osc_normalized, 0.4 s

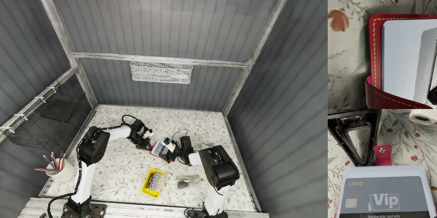R 341 -73 32, 34 80 -50, 92 -40 -2, 84. L 350 17 15, -18 -69 -70, -27 -65 71, 0. Camera -78 -69 843, 70 1 -71, 5 -100 3

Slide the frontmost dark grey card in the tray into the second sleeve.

[0.001, 0.003, -0.001, 0.000, 0.000, 0.000, -0.72, 0.000, 0.002, 0.002, 0.000, 0.000, 0.000, 1.00]
